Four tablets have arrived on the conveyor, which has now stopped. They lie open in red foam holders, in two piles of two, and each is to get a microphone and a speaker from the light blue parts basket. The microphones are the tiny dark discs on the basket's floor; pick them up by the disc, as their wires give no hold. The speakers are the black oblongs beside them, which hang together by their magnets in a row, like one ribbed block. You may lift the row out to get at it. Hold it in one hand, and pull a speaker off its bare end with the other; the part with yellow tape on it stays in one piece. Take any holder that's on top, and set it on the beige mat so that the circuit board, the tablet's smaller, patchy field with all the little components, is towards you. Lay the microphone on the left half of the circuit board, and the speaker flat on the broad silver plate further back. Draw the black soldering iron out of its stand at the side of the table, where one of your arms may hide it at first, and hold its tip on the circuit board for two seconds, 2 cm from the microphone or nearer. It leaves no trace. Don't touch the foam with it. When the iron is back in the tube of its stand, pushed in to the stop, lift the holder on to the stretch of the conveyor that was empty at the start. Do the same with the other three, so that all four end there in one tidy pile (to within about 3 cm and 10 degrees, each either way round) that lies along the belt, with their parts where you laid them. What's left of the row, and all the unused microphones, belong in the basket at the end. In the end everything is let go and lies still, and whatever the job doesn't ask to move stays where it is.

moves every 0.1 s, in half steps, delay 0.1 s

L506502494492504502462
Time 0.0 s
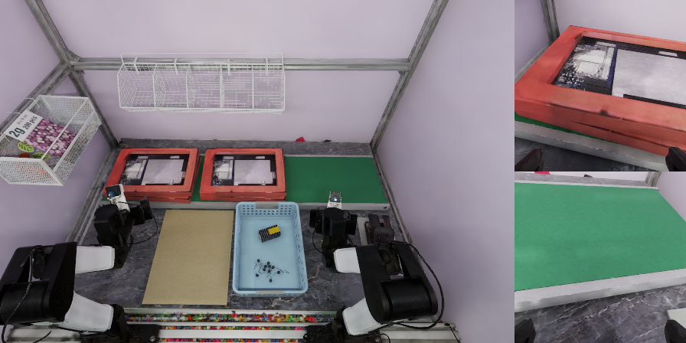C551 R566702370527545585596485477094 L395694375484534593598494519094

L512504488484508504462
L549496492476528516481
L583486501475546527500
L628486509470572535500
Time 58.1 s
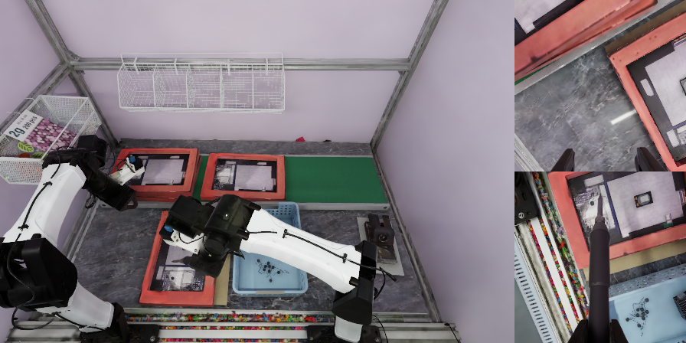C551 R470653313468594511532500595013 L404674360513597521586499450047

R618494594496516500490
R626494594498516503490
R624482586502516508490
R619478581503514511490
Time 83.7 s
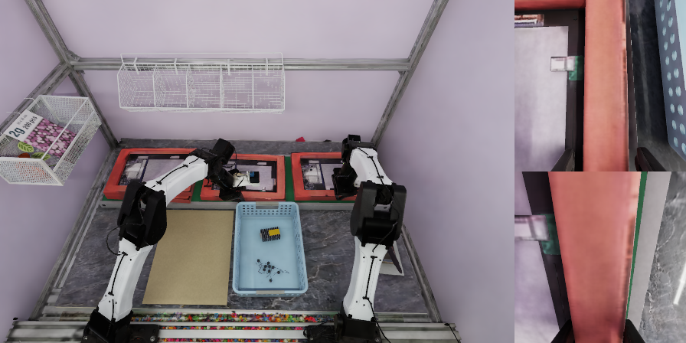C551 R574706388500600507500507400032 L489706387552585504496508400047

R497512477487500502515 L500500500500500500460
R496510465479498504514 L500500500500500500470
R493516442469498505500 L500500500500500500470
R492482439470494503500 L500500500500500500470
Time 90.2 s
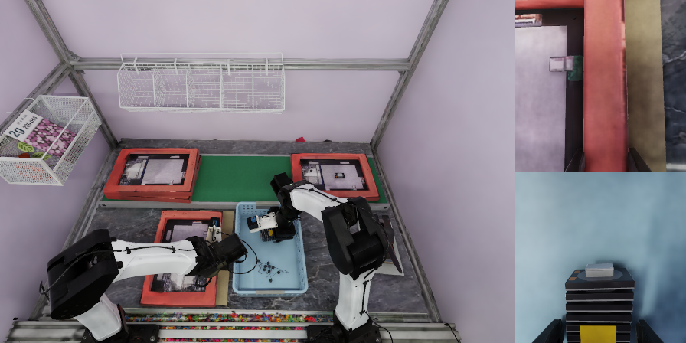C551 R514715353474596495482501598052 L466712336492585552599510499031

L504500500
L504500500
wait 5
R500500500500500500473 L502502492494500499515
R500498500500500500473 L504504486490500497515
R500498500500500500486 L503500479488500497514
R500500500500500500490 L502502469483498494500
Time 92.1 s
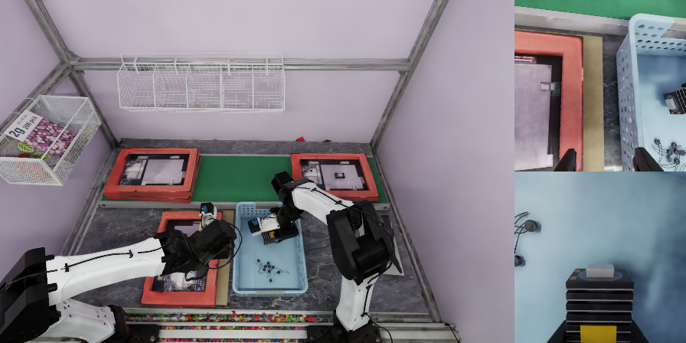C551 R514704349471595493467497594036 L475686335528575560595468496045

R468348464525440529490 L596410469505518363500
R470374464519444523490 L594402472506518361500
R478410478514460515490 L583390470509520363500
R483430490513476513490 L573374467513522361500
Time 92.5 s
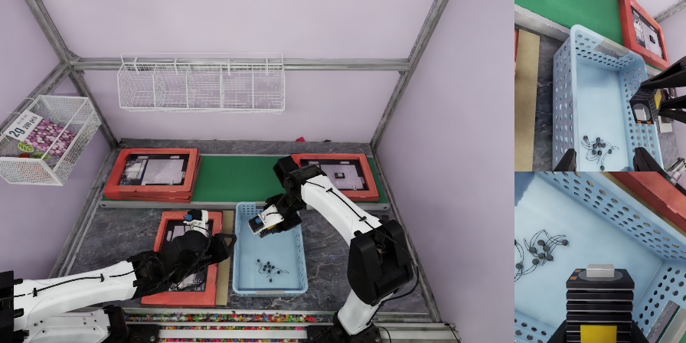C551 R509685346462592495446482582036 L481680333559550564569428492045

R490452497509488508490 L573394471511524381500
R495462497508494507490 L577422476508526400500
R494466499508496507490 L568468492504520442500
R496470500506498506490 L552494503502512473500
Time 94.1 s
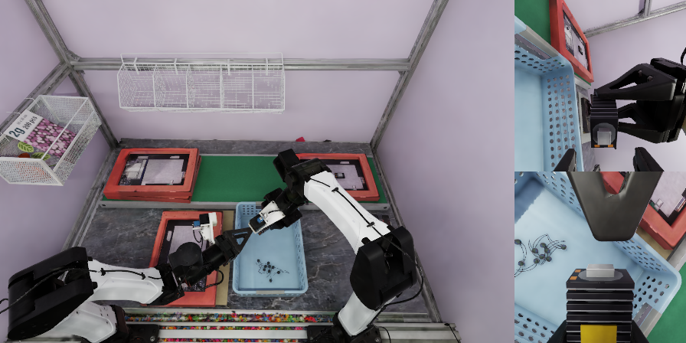C551 R507678345458591497440475576036 L495674335577509563523404486045

L498504499
L497504501
L497504501
L497504501
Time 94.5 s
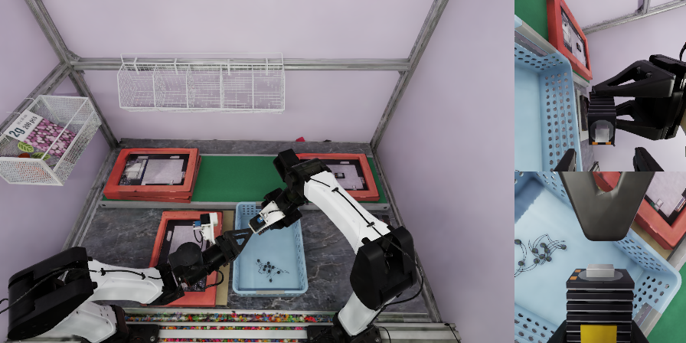C551 R507678345458591497440475576036 L495674334578509562523404486045

L497504501
L497504501
L497504501
L497504501
L497504501
L497504501
L498504499
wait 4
L506500506
L512502512
L519502519499498502500
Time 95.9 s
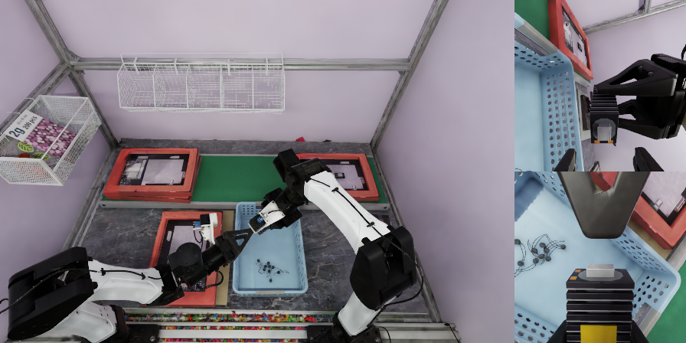C551 R507678345458591497440475576036 L495676334578511562524404487045

L528496524
L531484526
L528486526
L518490520
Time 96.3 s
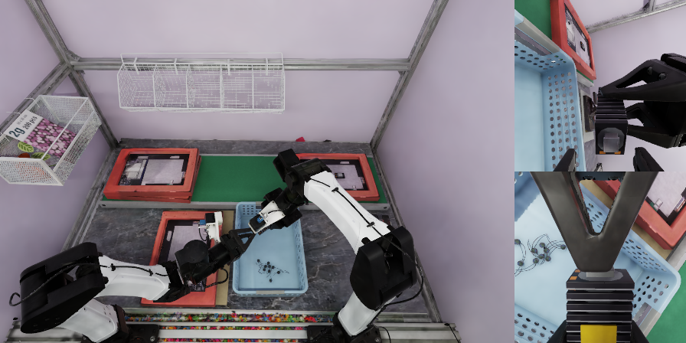C551 R507678345458591497440475576036 L499676337577512562525404487045

L511492513
L507490511
L505488510
L505488510
L505488510
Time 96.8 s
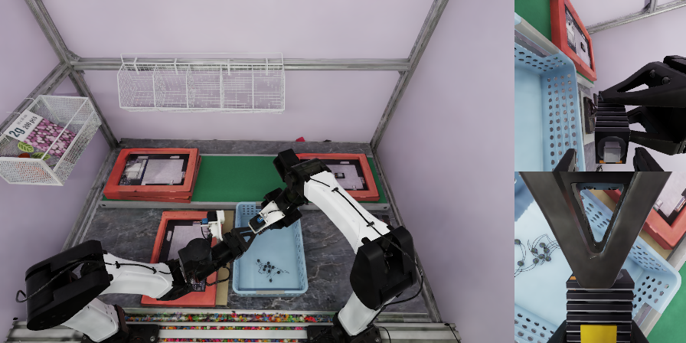C551 R507678345458591497440475576036 L499676338577512563525404487045

L507490509
L504496505
hold
hold
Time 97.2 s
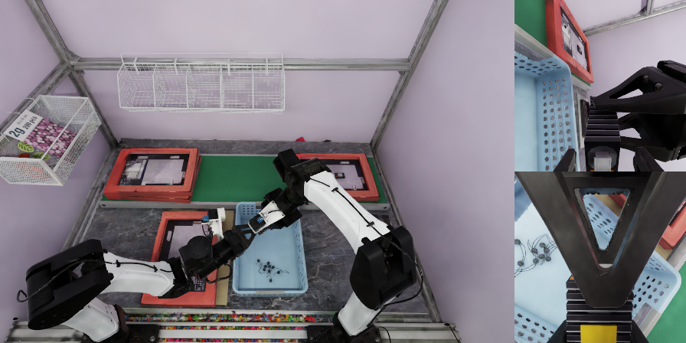C551 R507678345458591497440475576036 L500675339577511563524404487045

hold
hold
hold
L500500500500498500469
L502500501500498500469
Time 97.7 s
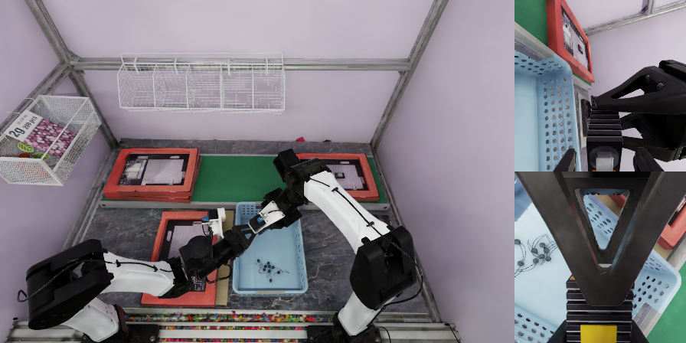C551 R507678345458591497440475576036 L500675339577511563524404487031

L502500501500498500483
L503498499500498500491
L501498498500500500491
L500498500500500500491
R503500502
R509500505499504502490
R518500513500508500490
R525500520500512500490
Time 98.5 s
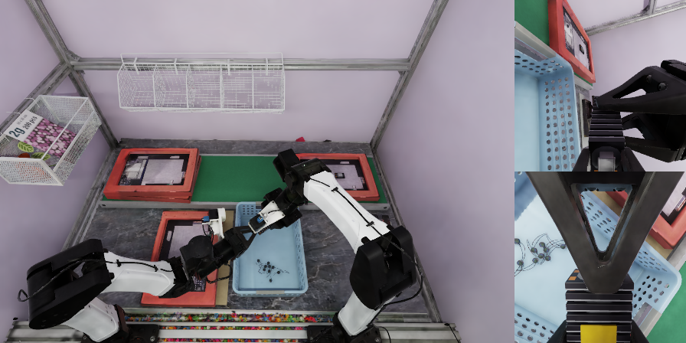C551 R508678346458591497441475577036 L500676339577511563525404487024

R535508535501524498490 L489516484498504508490
R546520551503534495490 L476536467493508515490
R533564550495548490490 L439564447482518538490
R518608541485556482490 L405584434470528559490
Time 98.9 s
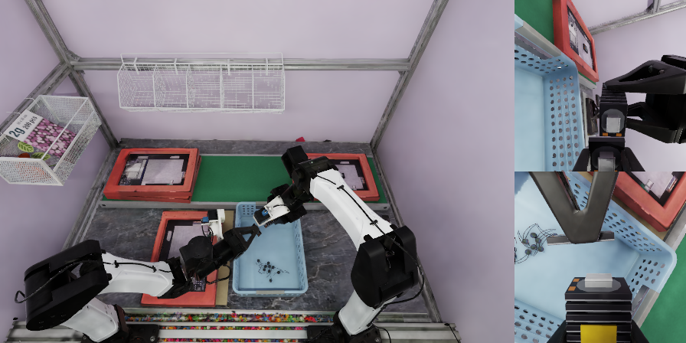C551 R512678351457590502450474582036 L498678337577516562529405489024

R509644528476560478490 L371602439452536583490
R503654523475560476490 L346634450437540605490
R501636514478550478490 L341638461433540616490
R501620510484540481490 L339620462432542618490
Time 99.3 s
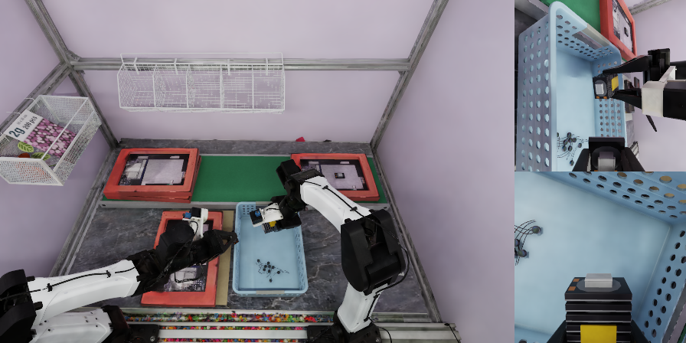C551 R513703353469595497473494596036 L478686336569555547562422500024

R505586503489524487490 L337592468436540615490
R509562493492512490490 L337576472437540614490
R509532493497506493490 L348576477438538607490
R507518492 L351570488443532603490
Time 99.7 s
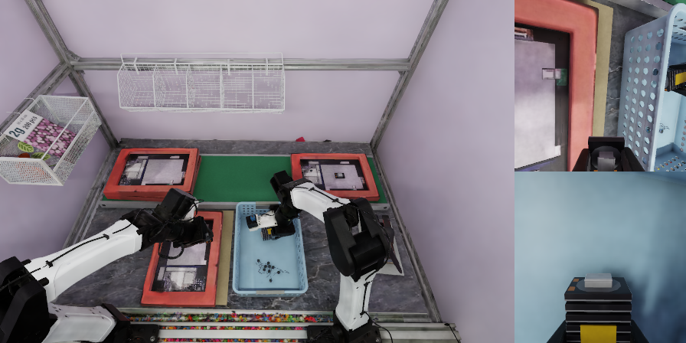C551 R513713353472596495481500598036 L458694342534592521593464505024

R507514492 L377568499455524583490
R508512491 L404566508469516563490
R508512491 L441562502480508537490
R509512489 L469558498490502517490
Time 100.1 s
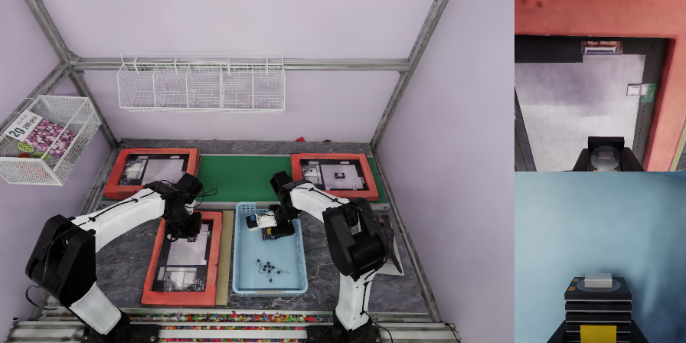C551 R513714354472596495482499598036 L446705346504600503600496499024

R508510491 L479544488492500509490
R506504494 L480540479491498507490
L478534475489498507490
L479526476489498507490
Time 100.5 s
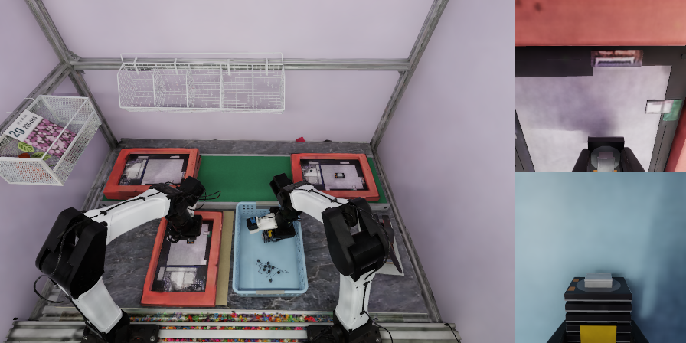C551 R514715353474596495482501598036 L446709347503600503600497499024

L480520479490498508490
L482516480490498508490
L480516479490498508490
L480516479490498508490
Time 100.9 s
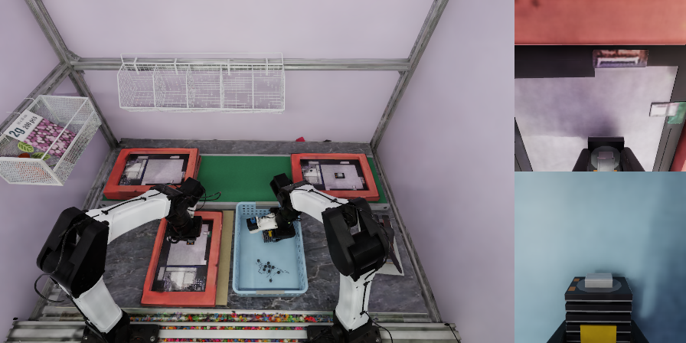C551 R514715352474597495482501598036 L445710347503600503600497499024

L482514480491498507490
L487510483492498505490
L490504489495498504490
L496502495
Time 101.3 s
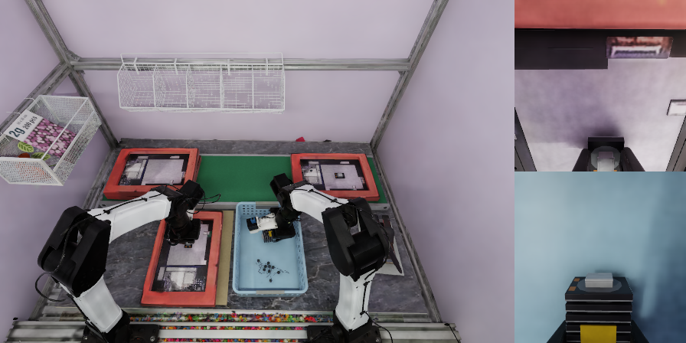C551 R514715352474597495482501598036 L443711344500600500600500499024

L498500496
hold
hold
hold
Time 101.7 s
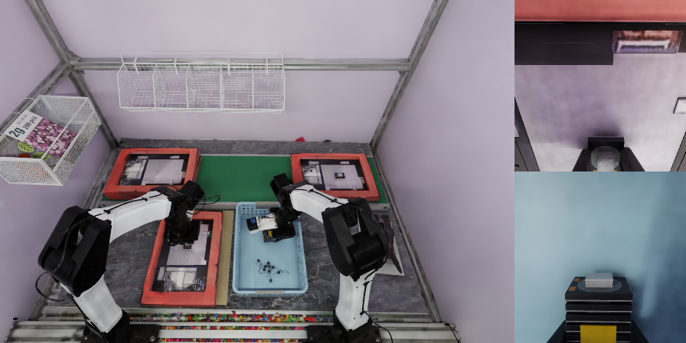C551 R514715352474597495482501598036 L443712344499600499600501499024

hold
R501496498499500502514 L499498497498500499534
R500494496497500501513 L499496495497500501534
R503486490496500500509 L495484490495500501522
R507476485492500498500 L493472484493502503500
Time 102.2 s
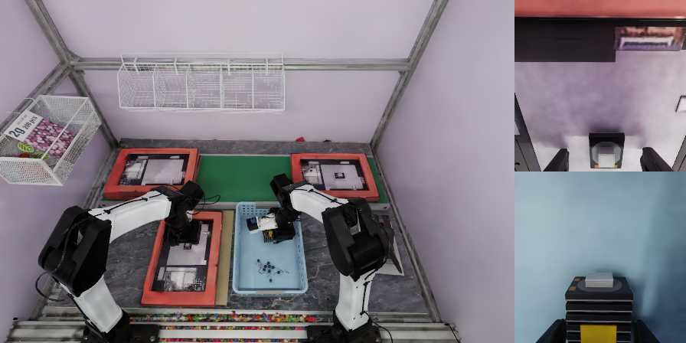C551 R514715352475597494482502598048 L442711343498600497600502499056

R500438500499508502500 L493444491495514501500
R493402519509518505500 L496416502498526499500
R475406518516558512500 L474410543505566496500
R464430506515596518500 L448418571508602495500
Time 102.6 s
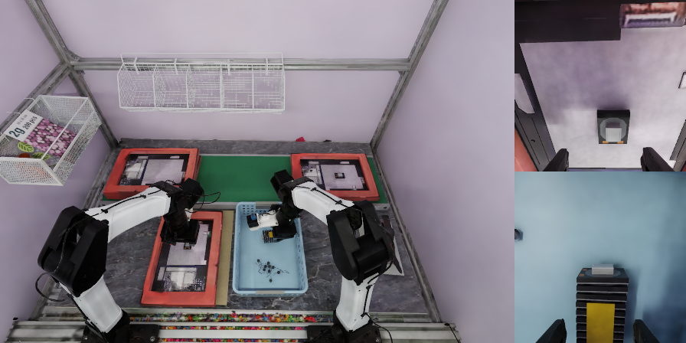C551 R514707352473596496488500599048 L441706342496600494600503493056

R464470474508620519500 L421428590505624496500
R469494463504632521500 L412438596504636498500
R474502461504636521500 L415446596500644500500
R476496467508640521500 L418452591500646500500
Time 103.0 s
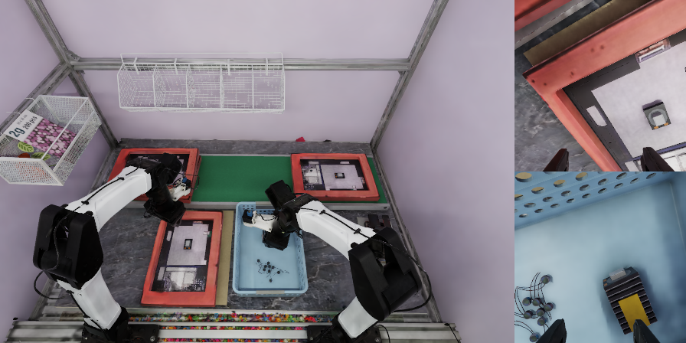C551 R509703342471595513536498593048 L428695358497600500584502446056

R472498469510628518500 L420450587498644499500
R472506465510618515500 L420448587499640497500
R476508474508580510500 L425450586501624498500
R481504481508548507500 L433454581502608497500
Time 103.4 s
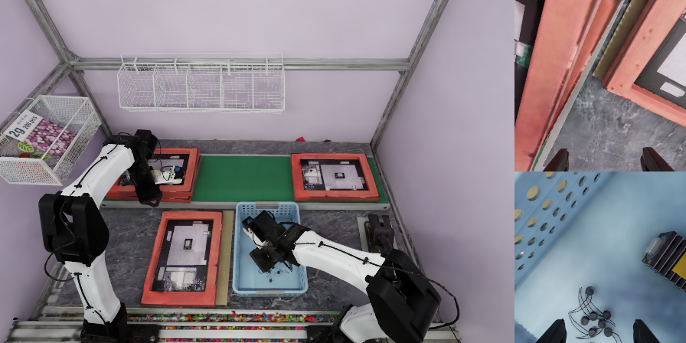C551 R503705328480594528580499560048 L411686377496600504531505405056

R488496504509530505500 L455466564504574498500
R493492515509520505500 L474474552505544496500
R496492519510514503500 L497486524501526494500
R496492519510508503500 L509492512501516494500
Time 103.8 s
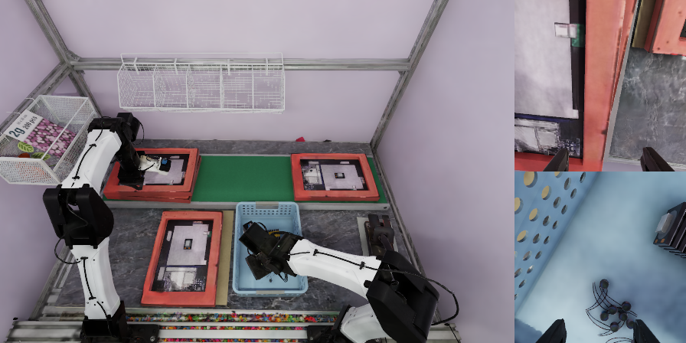C551 R503706327482594530585500552048 L403683387496600507507508401056

R494492517510506503500 L513496501500510493500
R494492517510504503500 L512496503501508491500
R495494516508504502500 L512496503502506492500
R496494511506502501500 L513494505502504492500
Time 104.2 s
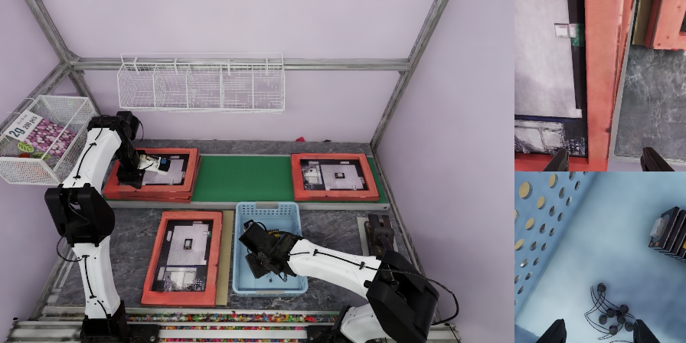C551 R502705328482593533587500550048 L403682387497600507503507400056

R499498506 L510494506503504495500
L506494506
L505498503
hold
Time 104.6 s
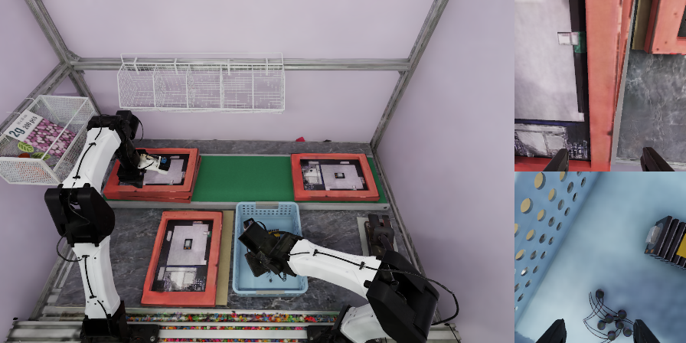C551 R502705329481592535587499549048 L404682387499600507501507400056

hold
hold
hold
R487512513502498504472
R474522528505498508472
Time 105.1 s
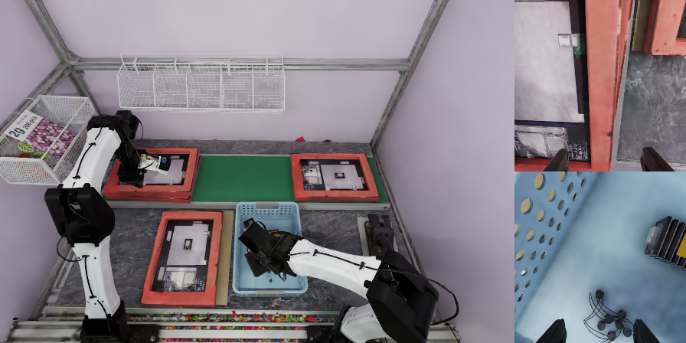C551 R502705329481592536587499549034 L404682387500600507501507400056

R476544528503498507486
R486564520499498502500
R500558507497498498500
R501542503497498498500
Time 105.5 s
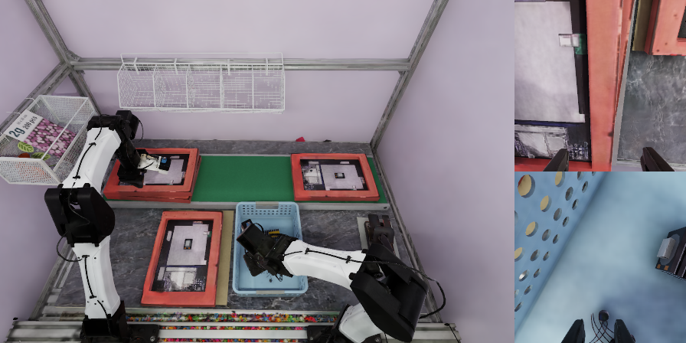C551 R500712331481591536587499549021 L404682387500600508501508400056

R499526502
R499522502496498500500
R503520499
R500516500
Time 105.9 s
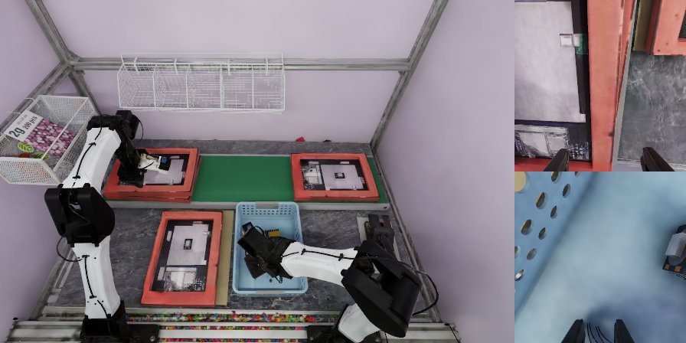C551 R500714331481591536587499549021 L404682388500600508501508400056

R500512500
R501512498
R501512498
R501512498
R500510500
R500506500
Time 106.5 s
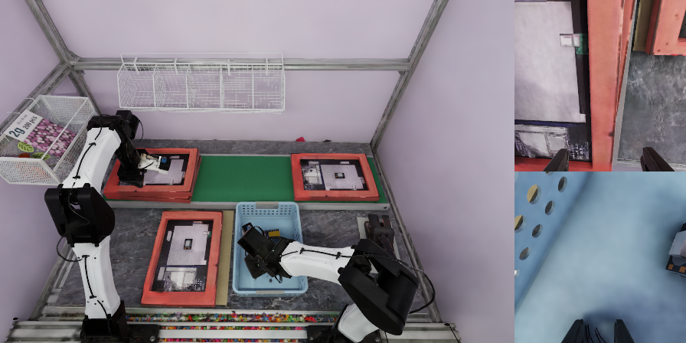C551 R501716331481592535587499549021 L404682388500600508501508400056

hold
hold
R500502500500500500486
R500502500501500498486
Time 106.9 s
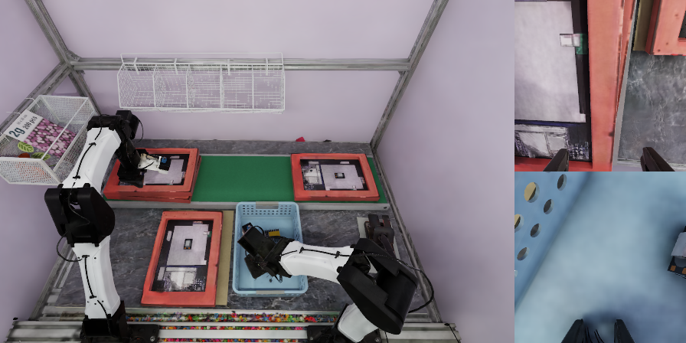C551 R500716331480592534587500550016 L404682388499600508501508400056

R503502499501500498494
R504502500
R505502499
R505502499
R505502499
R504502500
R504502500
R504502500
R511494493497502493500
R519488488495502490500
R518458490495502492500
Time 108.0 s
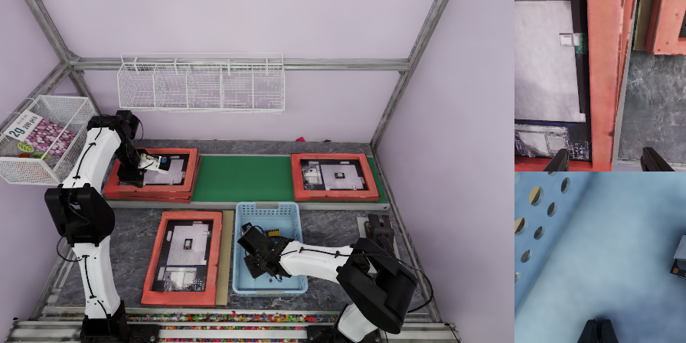C551 R501716331481592534587499550003 L404682387499600508501508400056

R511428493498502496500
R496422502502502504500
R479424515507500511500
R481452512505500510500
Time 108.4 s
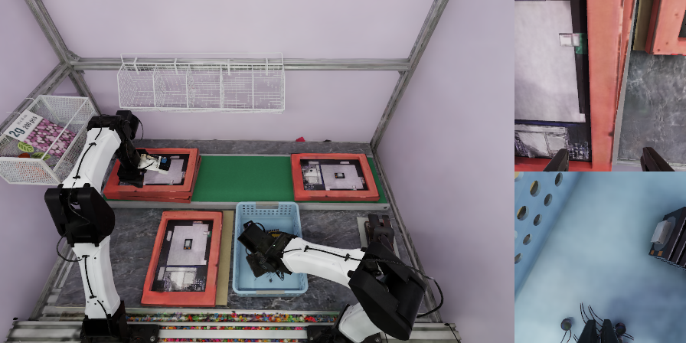C551 R502709331484593533587497549003 L404682387499600508501508400056

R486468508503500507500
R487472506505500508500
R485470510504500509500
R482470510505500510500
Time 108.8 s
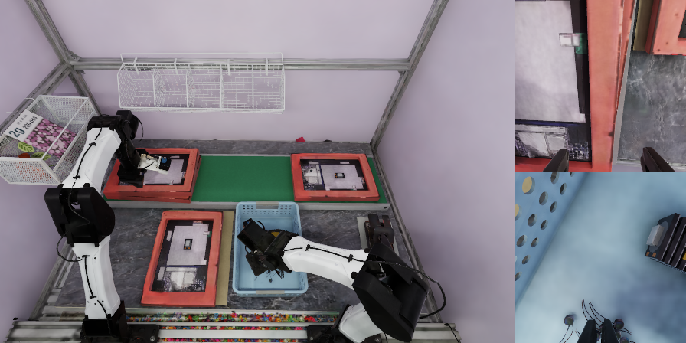C551 R503709330485593532587497549003 L404682387499600508501508400056

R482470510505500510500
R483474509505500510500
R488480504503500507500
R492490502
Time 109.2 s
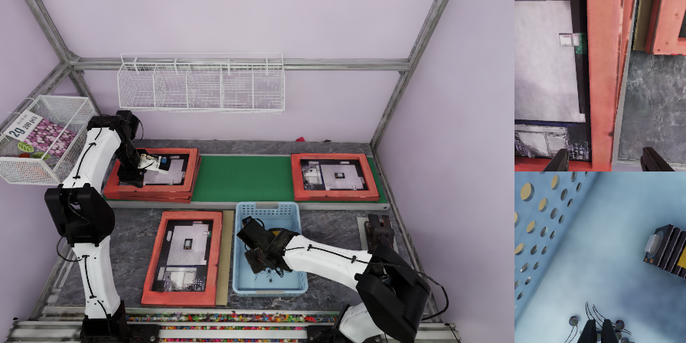C551 R501705332482592535587498549003 L404682387499600508501508400056

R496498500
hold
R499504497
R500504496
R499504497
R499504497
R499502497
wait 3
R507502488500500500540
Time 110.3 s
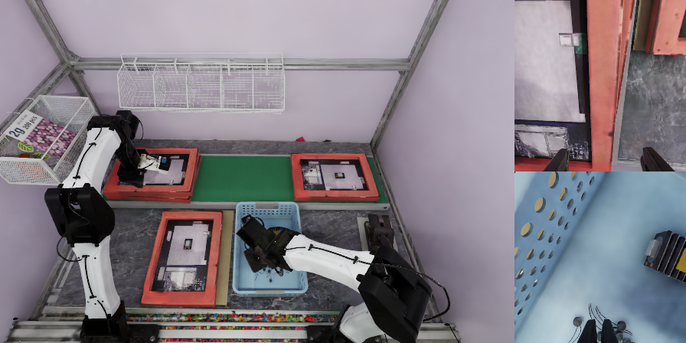C551 R501705332482592535587499549003 L404682387499600508501508400056

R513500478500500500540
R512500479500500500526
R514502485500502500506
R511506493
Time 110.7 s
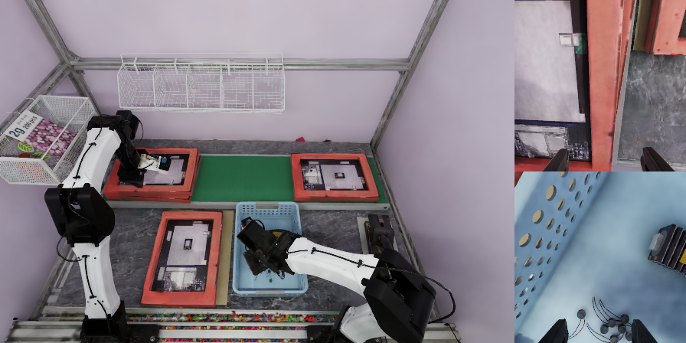C551 R501704330480592535586499550048 L404682387499600508501508400056

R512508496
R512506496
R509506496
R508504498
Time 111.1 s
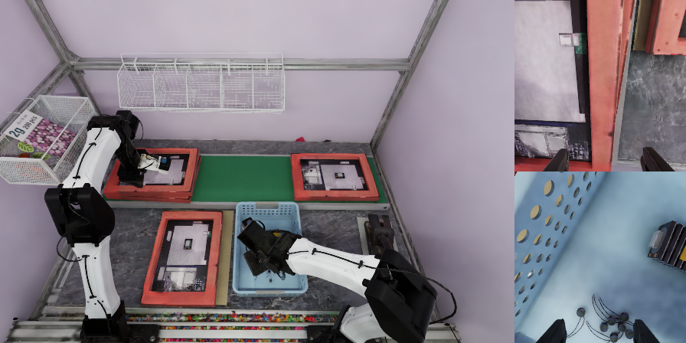C551 R501704329481592534587499550048 L404682387499600508501508400056

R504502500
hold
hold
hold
